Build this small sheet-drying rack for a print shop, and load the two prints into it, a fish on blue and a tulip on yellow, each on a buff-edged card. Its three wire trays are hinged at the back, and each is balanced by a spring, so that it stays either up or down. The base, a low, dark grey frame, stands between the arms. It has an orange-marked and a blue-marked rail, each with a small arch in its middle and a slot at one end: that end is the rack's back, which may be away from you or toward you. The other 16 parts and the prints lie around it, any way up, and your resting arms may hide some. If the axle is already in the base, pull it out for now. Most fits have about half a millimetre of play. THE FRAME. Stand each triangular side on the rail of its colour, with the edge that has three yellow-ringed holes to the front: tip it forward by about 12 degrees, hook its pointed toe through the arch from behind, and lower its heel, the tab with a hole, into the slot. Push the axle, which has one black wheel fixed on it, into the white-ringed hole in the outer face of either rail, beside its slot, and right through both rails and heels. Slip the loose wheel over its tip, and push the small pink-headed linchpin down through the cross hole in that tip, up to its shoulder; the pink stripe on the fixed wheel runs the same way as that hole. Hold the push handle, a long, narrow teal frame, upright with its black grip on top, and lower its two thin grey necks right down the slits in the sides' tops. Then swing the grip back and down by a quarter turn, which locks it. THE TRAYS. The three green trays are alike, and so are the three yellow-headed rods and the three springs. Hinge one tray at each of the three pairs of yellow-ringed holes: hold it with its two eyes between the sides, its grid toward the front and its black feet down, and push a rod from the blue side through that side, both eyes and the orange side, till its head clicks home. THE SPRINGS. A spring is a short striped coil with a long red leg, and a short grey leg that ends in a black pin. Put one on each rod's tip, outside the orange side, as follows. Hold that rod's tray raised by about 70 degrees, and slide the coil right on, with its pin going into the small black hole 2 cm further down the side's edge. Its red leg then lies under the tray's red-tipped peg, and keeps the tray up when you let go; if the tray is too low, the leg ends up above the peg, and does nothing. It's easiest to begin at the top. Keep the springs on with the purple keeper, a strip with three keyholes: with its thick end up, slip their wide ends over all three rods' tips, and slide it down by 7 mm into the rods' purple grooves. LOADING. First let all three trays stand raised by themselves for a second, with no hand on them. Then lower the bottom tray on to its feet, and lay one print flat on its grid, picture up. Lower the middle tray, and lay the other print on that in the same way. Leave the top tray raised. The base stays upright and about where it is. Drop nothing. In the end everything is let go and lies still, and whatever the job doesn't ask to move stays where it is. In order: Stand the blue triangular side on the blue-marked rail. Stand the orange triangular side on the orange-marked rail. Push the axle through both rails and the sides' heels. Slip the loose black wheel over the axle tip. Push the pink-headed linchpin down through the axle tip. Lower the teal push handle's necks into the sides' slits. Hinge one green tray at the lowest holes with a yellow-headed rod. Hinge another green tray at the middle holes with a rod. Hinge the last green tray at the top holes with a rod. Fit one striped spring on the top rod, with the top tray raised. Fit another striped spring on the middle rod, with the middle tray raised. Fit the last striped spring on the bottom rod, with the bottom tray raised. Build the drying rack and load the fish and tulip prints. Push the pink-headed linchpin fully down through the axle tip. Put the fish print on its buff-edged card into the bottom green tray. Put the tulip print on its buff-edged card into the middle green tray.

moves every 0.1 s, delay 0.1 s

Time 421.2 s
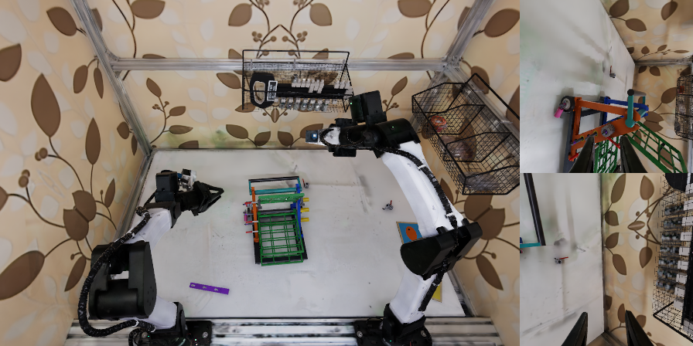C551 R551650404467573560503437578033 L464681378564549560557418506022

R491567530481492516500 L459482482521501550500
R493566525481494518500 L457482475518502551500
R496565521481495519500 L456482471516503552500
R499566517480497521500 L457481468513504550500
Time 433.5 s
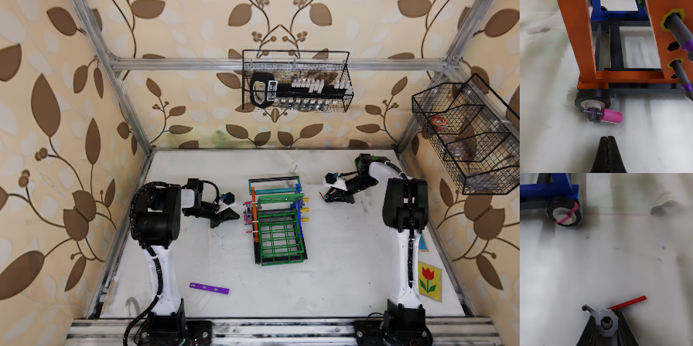C551 R564724400427568496498503600016 L480721378586550507509499400000

R500510496
R501510496
R502510496497500499490
R500500500500500500490
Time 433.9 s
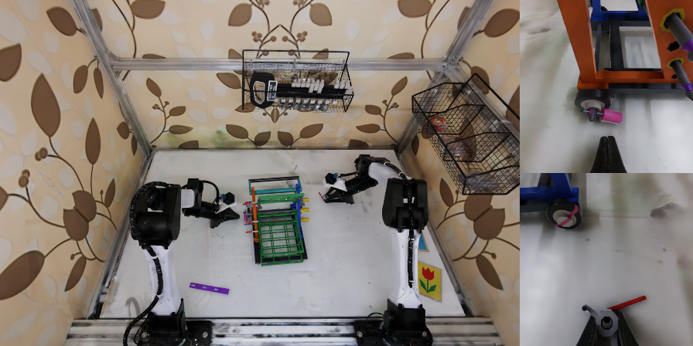C551 R564724400425566497498503600016 L480721378586550507509499400000

hold
R501499500
hold
R501499500500500499518
R501499500500500499518
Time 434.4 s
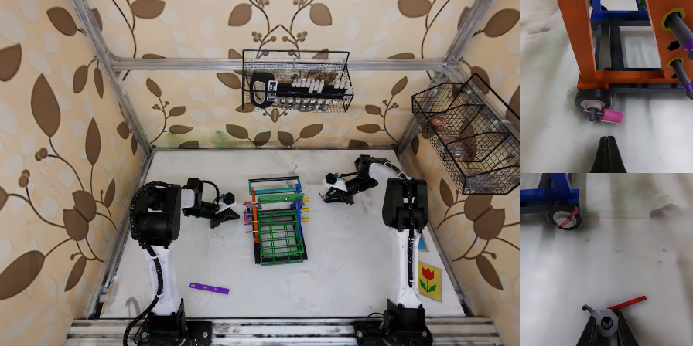C551 R564724400425566496498503600025 L480721378586550507509499400000

R501499500500500499516
hold
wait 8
R507493494497499499500 L501500501500500498500
R513486487494498499500 L503499503501500497500
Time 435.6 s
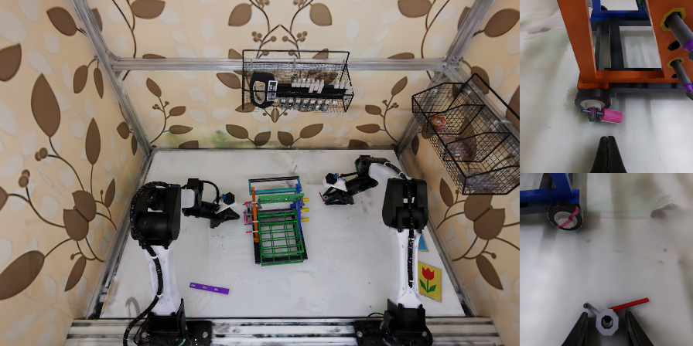C551 R564724399426567495498505600033 L480721379586550508509499400000

R523475488489502497500 L504500503501500496500
R530465492486508496500 L506501502501501495500
R523468498479520490500 L508503500500501494500
R510478497470530484500 L509504499499501493500
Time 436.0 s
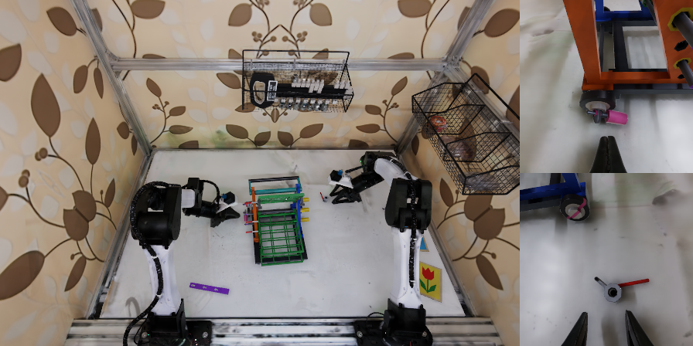C551 R573718399432573493505514599033 L480722380586550509509501400000

R497482495467535481500 L509502499499500493500
R489476498471537479500 L509502497498500494500
R486470500476538479500 L508501495498500495500
R488466500480540479500 L508502493497501496500
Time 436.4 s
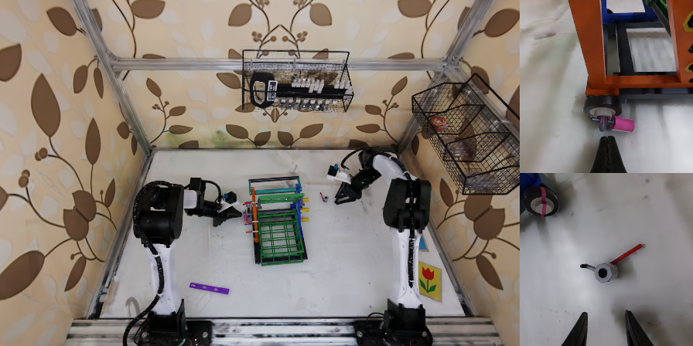C551 R572720396450585486542538582033 L482722381587548510510503401000

R491464503485543479500 L508503491496501496500
R493464504488545479500 L507502492496501496500
R492467506492546480500 L505502492497501496500
R492469508496547481500 L504503492497501496500
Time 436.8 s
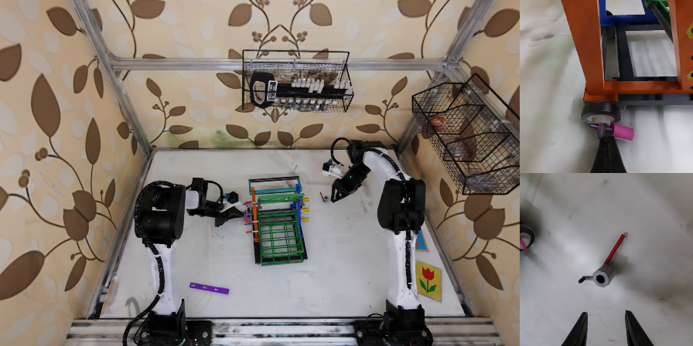C551 R571716395469594487579533552033 L484722381587548509510501400000

R492473510500549483500 L503503492498501496500
R492475512504549484500 L503502492498501496500
R492480513508550486500 L503502492498501496500
R491483514510550487500 L503502493498501497500
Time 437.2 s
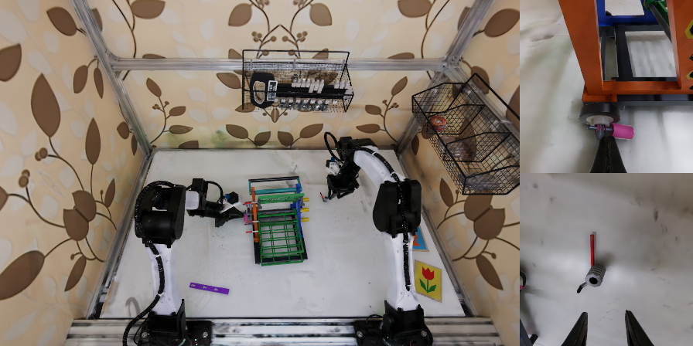C551 R569714396488599494599512511033 L484722381588547509509502400000

R490484514513551489500 L502502494497501497500
R490483515516551490500 L502502494497501498500
R490481514519549492500 L502502494497501499500
R490479515521546494500 L501502494497501500500
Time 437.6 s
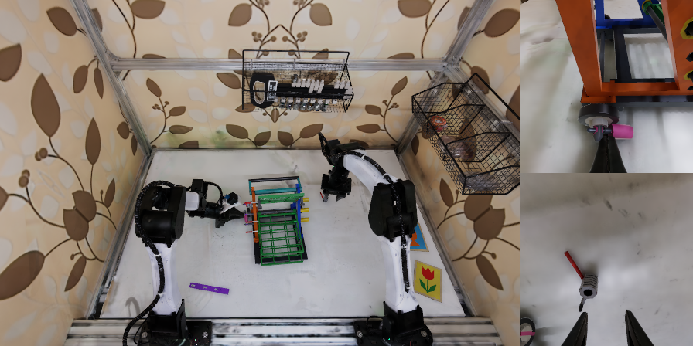C551 R567716396506600501594495466033 L484722381589545509509502400000

R489478514521539496500 L501502495
R489478513520534498500 L501502496
R488479509517523500500 L501501496
R487480505513513502500 L501501496
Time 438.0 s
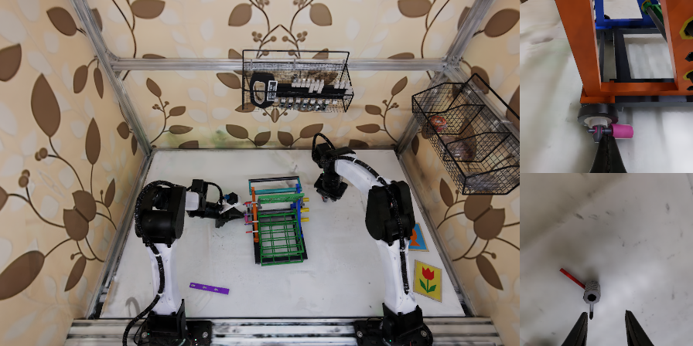C551 R564716396518598510576493436033 L484722380589545509509501400000

R489480506510507503500 L501501497
R491479508509503504500 L501501497
R493480509508502504500 L501501497
R493480509508501504500 L501501497
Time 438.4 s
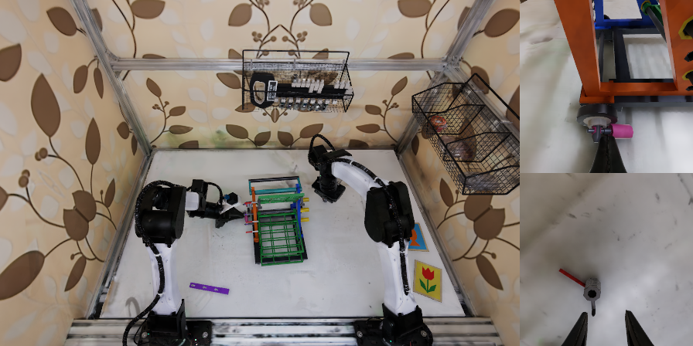C551 R564715395519598511573494432033 L484722380589545509509501400000

R492480509508500505500 L501501497
R492480509507500505500 L501501497
R492482507506499504500 L501501497
R493489505504499503500 L501501497
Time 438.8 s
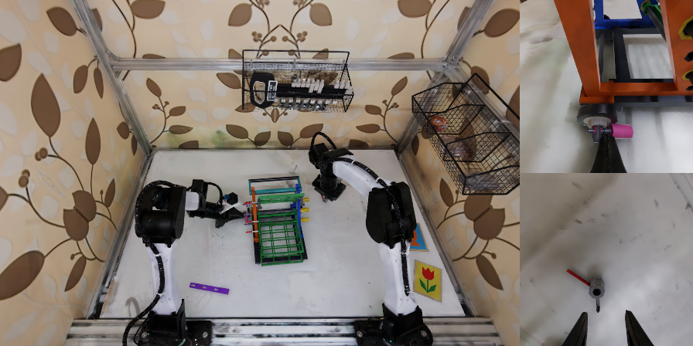C551 R563711397517597517573499432033 L484722380589545509509501400000

R494496503502499503500 L501501497
R496500502 L501501497
R497500501 L501501497
L501501497
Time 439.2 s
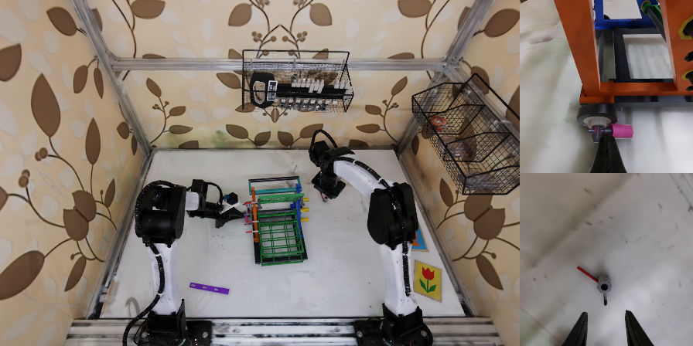C551 R562710398515597518573501432033 L484722380589545509509501400000

L501501497
L501501497
L501501497
L501501497
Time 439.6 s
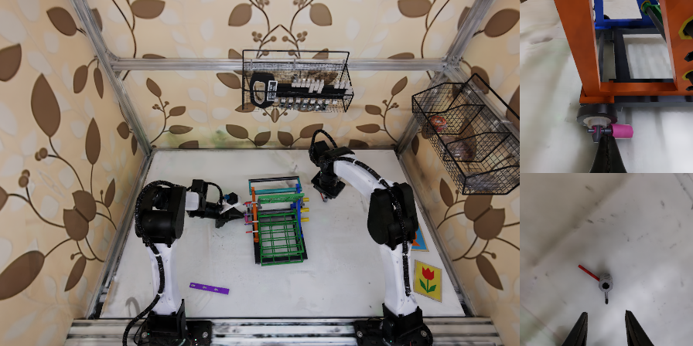C551 R562710397515597518573501432033 L484722380589545509509501400000

L499501498
L498500500500500500500
L496500500
L495500501
L494499504
L492497507505499501500
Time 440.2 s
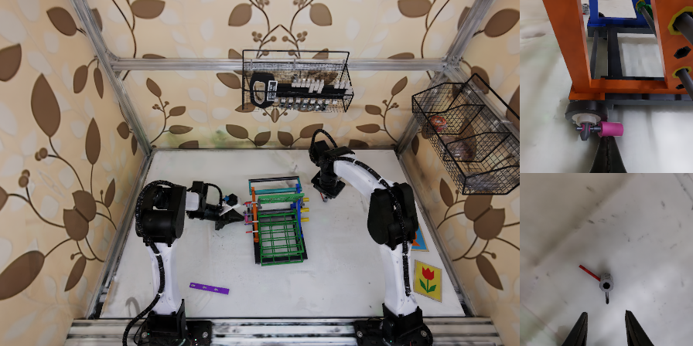C551 R562710398515597518573502432033 L484723377589544505508495400000

L492496508506499501500
L493496508506499501500
L495496506506499501500
L495497505506499501500
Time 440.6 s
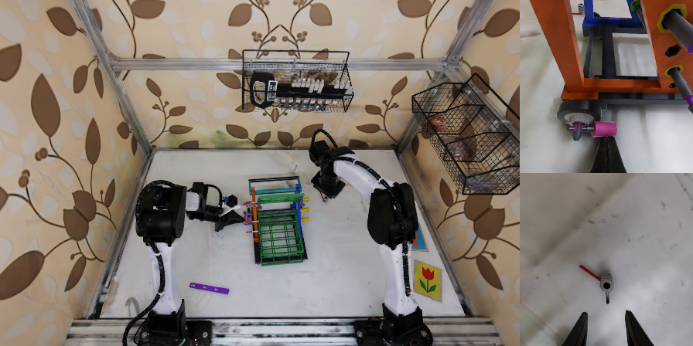C551 R562710398515597518573502432033 L485723376590544504507494400000

L495497505506499502500
L494497507506498503500
L494497509507498504500
L495497510507498504500
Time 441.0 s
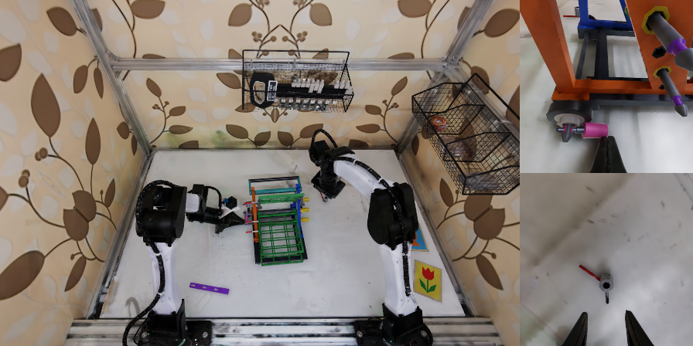C551 R562710398515597518573502432033 L485723374591541502506492400000

L494497512508498505500
L494497512508498505500
L494497513508498505500
L494497513508498505500
L494498512507498505500
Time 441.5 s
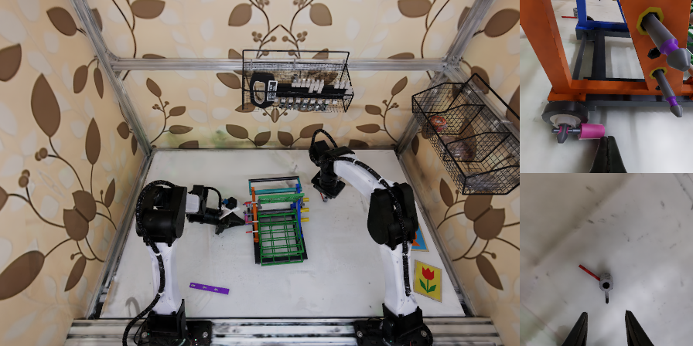C551 R562710398515597518573501432033 L485723374591542503506493400000

L494498511506498505500
L495498509505498503500
L497497506503499502500
L499497503
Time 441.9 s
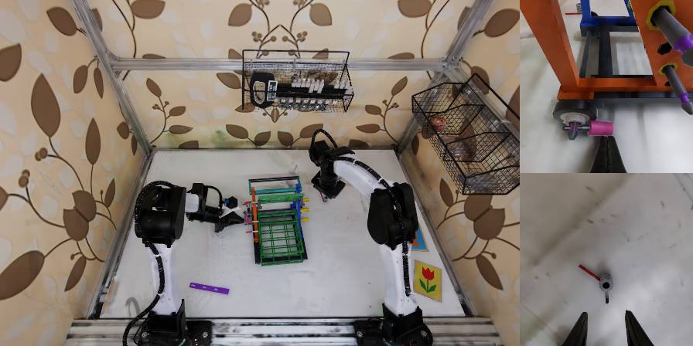C551 R562710398515597518573501432033 L484723376589545505507498400000

L500497501
L500498501
L500498501
L500497501
L500498501
L500498500
L500498500
L500498501
L501498500
L501498500
L501498500
L501498500
L501498500
L501498500
L501498500
L501498500
L502498502501499499500
L503498504501498498500
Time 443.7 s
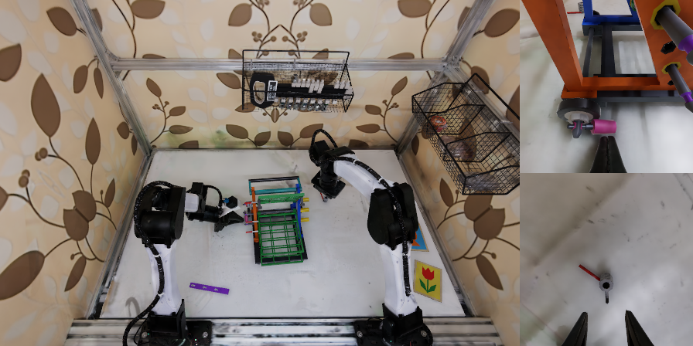C551 R562710398515597518573501432033 L484723377589545506508498400000

L504499503
L505501500
L504503496
L503504494499501500500
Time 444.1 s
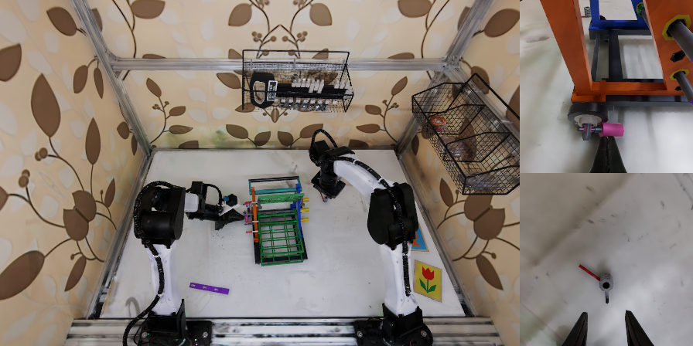C551 R562710398515597518573501432033 L484722378589544508510499400000

L502502494498501499500
L501501495497501499500
L501499495495501498500
L501497496494501497500
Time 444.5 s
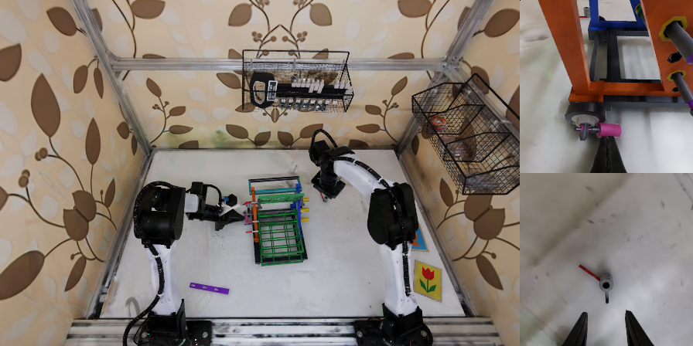C551 R562710398515597518573501432033 L484722377590544507510496401000

L502496497494501496500
L502497496493501496500
L501499495492500496500
L500500496492500496500
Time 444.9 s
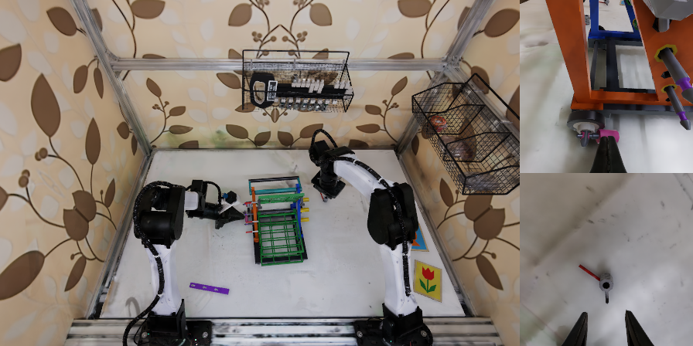C551 R562710398515597518573501432033 L485718377591540505509492401000

L499501497492500497500
L499502499493500497500
L499504499494500498500
L499508499495500499500
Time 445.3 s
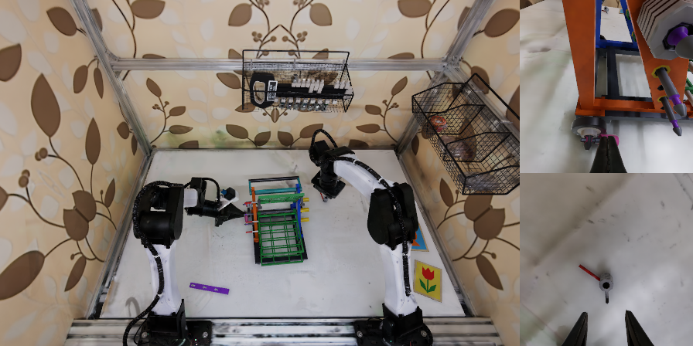C551 R562710398515597518573501432033 L485715379592538504509490401000

L499511498496500500500
L499512497496500500500
L499513496496500500500
L499513497496500500500
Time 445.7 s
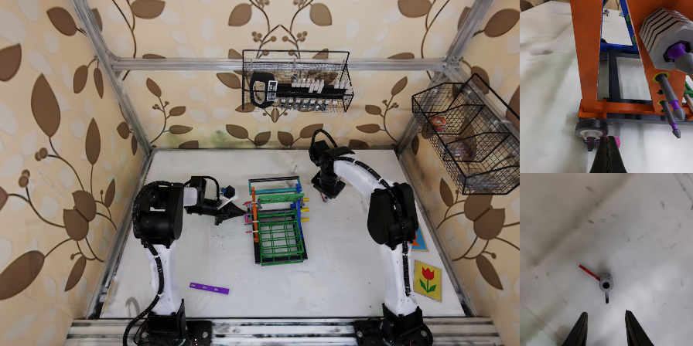C551 R562710398515597518573501432033 L485715379593538504509489401000

L499513497496500500500
L499513497496500500500
L500512497497500500500
L500508498
L500503499
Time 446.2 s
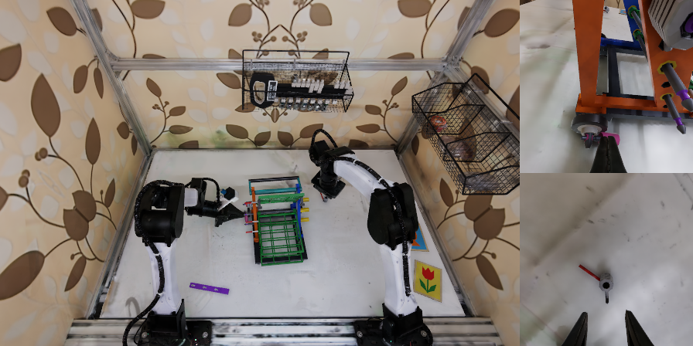C551 R562710398515597518573501432033 L485718378593538503509486401000

hold
hold
hold
hold
hold
L500501498
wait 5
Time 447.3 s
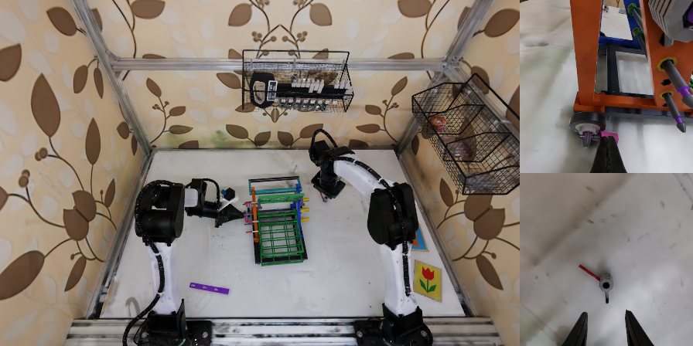C551 R562710398515597518573501432033 L485718378593538503509485401000

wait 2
L494499497498500500500
L488499493495500501500
L485499495489497503500
L485499499483493504500
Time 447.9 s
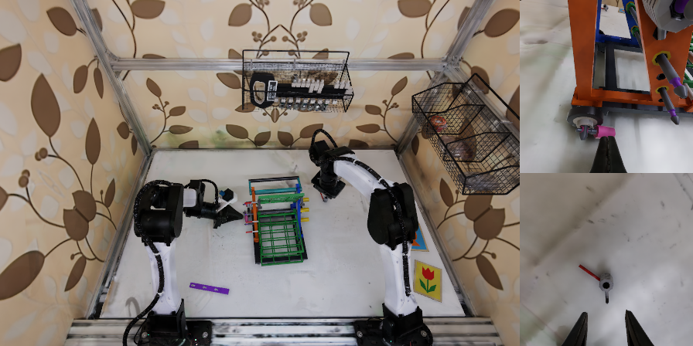C551 R562710398515597518573501432033 L481718376593538502511480403000

L493499502479491506500
L498501503475489508500
L500501503474488510520
L500500503474488511520
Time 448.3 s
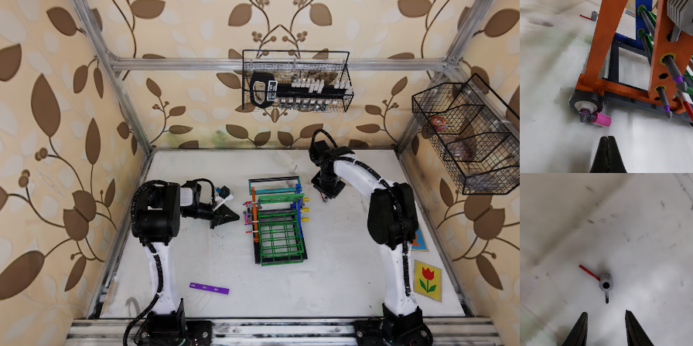C551 R562710398515597518573501432033 L480719376592540502519461410004

L501498503475487511514
L502495503476487511500
L502493504478486511500
L501492504479486511500
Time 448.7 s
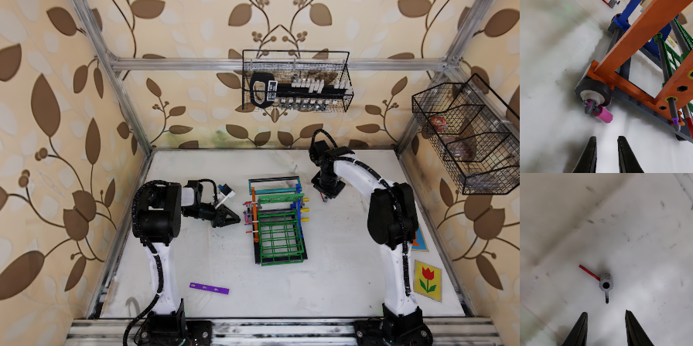C551 R562710398515597518573501432033 L481720375589546501531441426018

L501493504480486511500
L501495503480486511500
L500496502480485511500
L500495502481485511500
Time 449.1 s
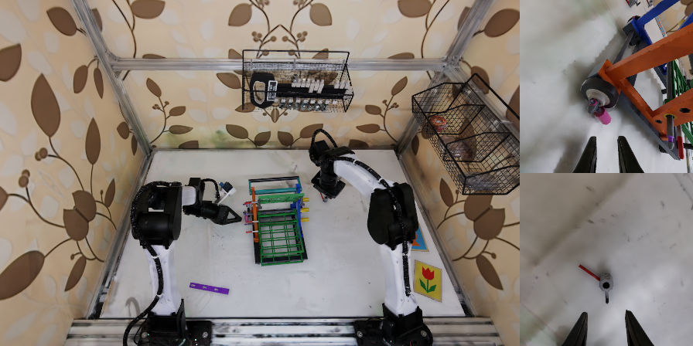C551 R562710398515597518573501432033 L481719375586551501543428446018

L500495503482485511500
L500494505484485511500
L500494505484484510500
L499494505485484510500
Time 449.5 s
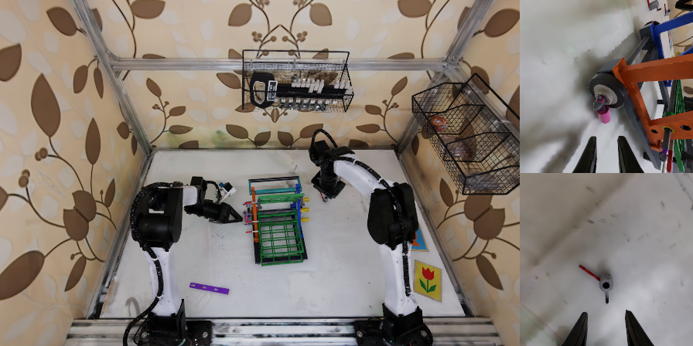C551 R562710398515597518573501432033 L482720374583556501553422468018

L499494505486484510500
L499494506486484510500
L499494506487484510500
L499494507488483509500
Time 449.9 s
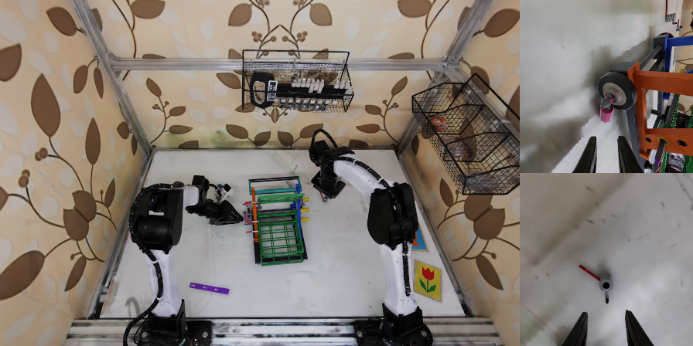C551 R562710398515597518573501432033 L482720374580560502560421490018

L500494508490484509500
L501493510492485508500
L505498508497490507500
L508503505500495506500
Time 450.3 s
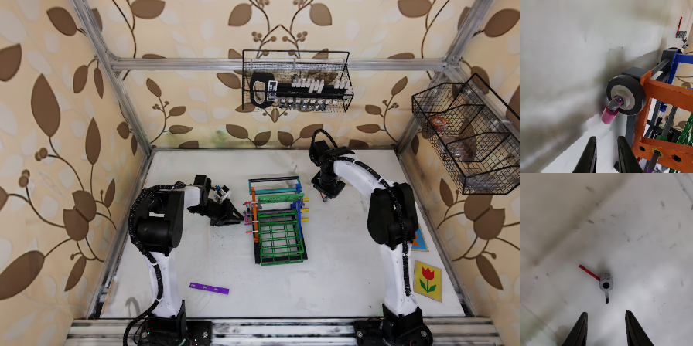C551 R562710398515597518573501432033 L483720374577564503563423508018

L506503504503498505500
L503499506504498505500
L499498508504498505500
L498498508504498505500
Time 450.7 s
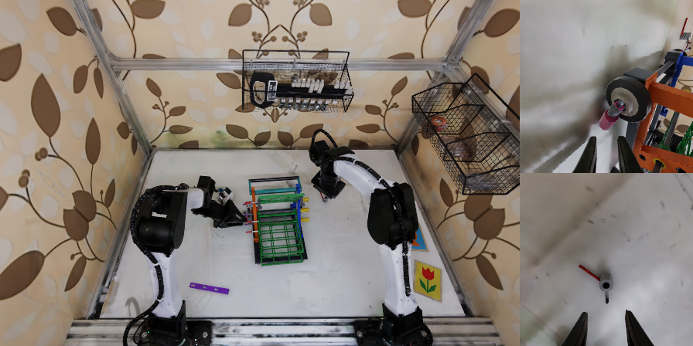C551 R562710398515597518573501432033 L485721373577564503564423509018

L498497508504498505500
L498497507504498505500
L499496506504499504500
L500495505503499502500
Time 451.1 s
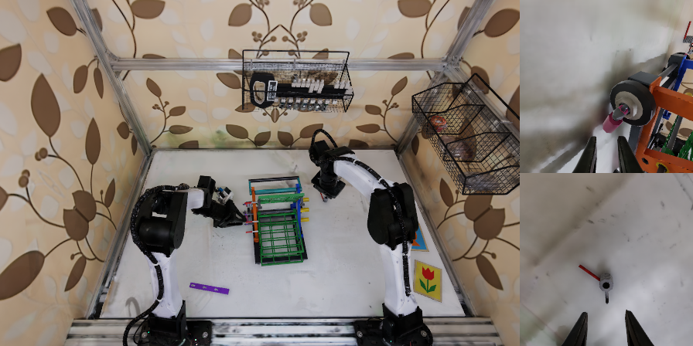C551 R562710398515597518573501432033 L485722374575566504566425509018

L500495503
L500497502
hold
hold
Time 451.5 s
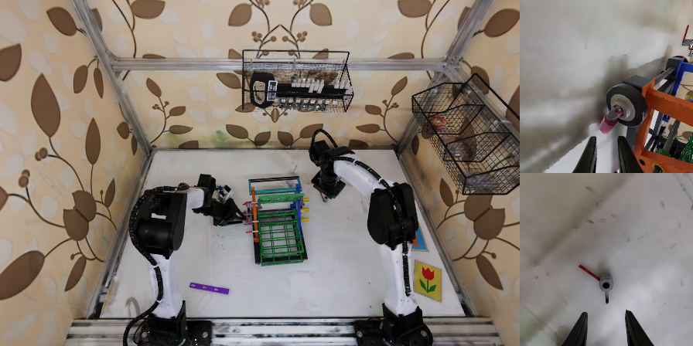C551 R562710398515597518573501432033 L484721375574567506567426508018

hold
L501500502501500499500
L503500504503500498500
L504502504503500498500
L504503503502500498500
L505503501
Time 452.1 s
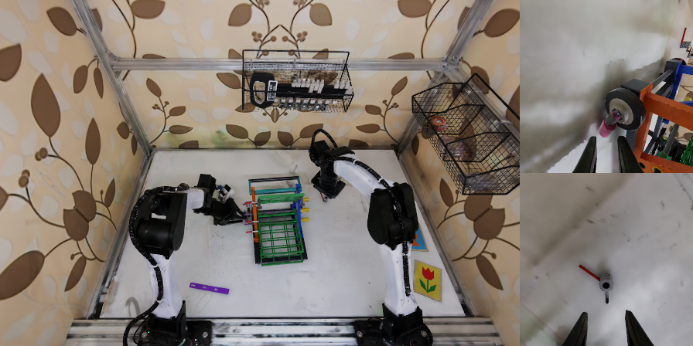C551 R562710398515597518573501432033 L485721376574567508566425506018

L506504499
L506505497
L507504497498500499500
L506502498
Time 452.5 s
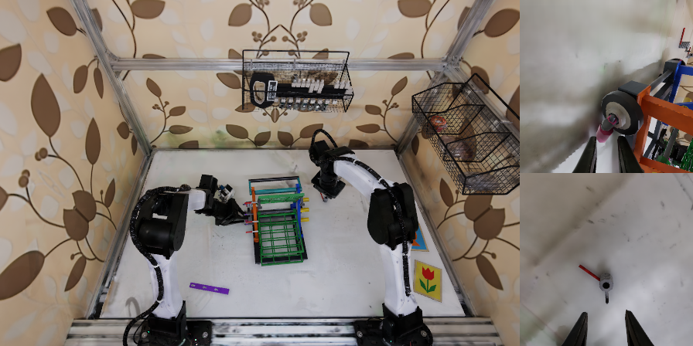C551 R562710398515597518573501432033 L487721376574566509566425506018

L505501499
L504500499
L504499499
L504499499
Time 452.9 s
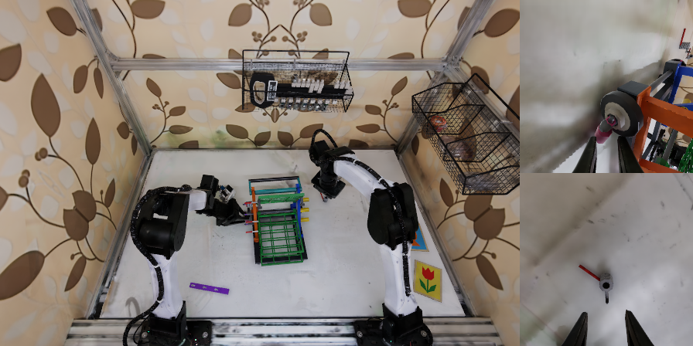C551 R562710398515597518573501432033 L487721376574566509566425508018

L504499499
L504499499
L504499499
L504499499
L504499499
L504499499
L504499499
L502499498
L500498498
L501496498
L501495497
L501493497
L502492496
L503491496
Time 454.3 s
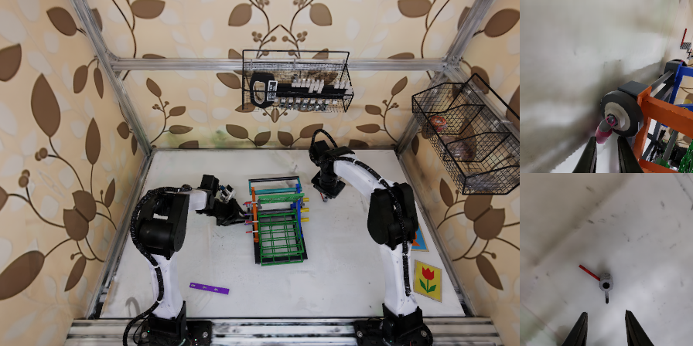C551 R562710398515597518573501432033 L487721376574567509567426508018

L503490496
L503489497
L503489498
L503489499
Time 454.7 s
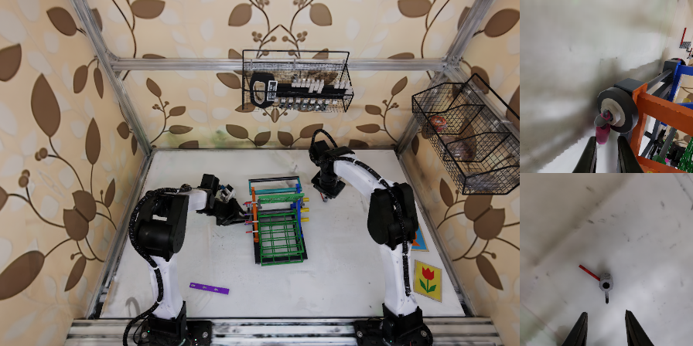C551 R562710398515597518573501432033 L487720376573568509567426508019

L503490500500501497500
L503490500500501497500
L503491500500501497500
L503491500500501497500
